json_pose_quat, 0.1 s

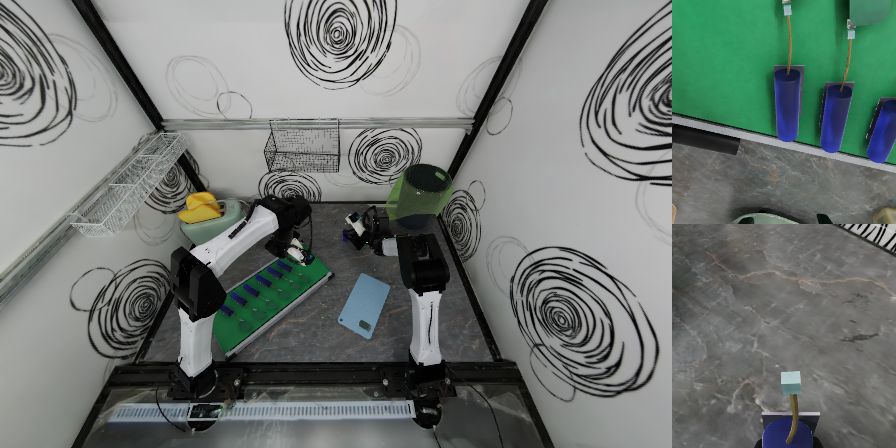R 519 -122 50, 51 74 -43, 81 -59 -5, 19. L 361 114 157, 13 22 -97, -87 50 -1, 30. Camera -55 -71 801, 64 0 -77, 0 -100 0
{"right": {"position": [0.519, -0.122, 0.050], "rotation": [0.260, -0.760, -0.373, -0.464], "gripper": 0.019}, "left": {"position": [0.361, 0.114, 0.157], "rotation": [0.114, -0.495, 0.859, 0.062], "gripper": 0.030}}

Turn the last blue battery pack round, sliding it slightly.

{"right": {"position": [0.537, -0.122, 0.070], "rotation": [0.183, -0.793, -0.270, -0.514], "gripper": 0.000}, "left": {"gripper": 0.031}}
